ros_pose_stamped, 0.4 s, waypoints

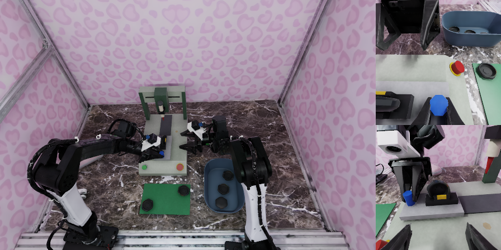R 404 -3 111, -7 99 -14, 100 6 -5, 67. L 332 88 95, 9 -87 -49, -99 -11 1, 19. Camera -123 -116 898, 62 10 -78, 12 -99 -3
right_pose: {position: {x: 0.4042, y: -0.0026, z: 0.1114}, orientation: {x: -0.530, y: -0.536, z: -0.436, w: 0.492}}
right_gripper: {position: 0.0673}
left_pose: {position: {x: 0.3318, y: 0.0876, z: 0.0950}, orientation: {x: 0.644, y: -0.575, z: 0.373, w: 0.339}}
left_gripper: {position: 0.0190}

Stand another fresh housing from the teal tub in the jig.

right_pose: {position: {x: 0.3957, y: -0.0112, z: 0.1241}, orientation: {x: -0.514, y: -0.549, z: -0.438, w: 0.493}}
right_gripper: {position: 0.0675}
left_pose: {position: {x: 0.3896, y: 0.0932, z: 0.0948}, orientation: {x: 0.644, y: -0.569, z: 0.377, w: 0.346}}
left_gripper: {position: 0.0137}
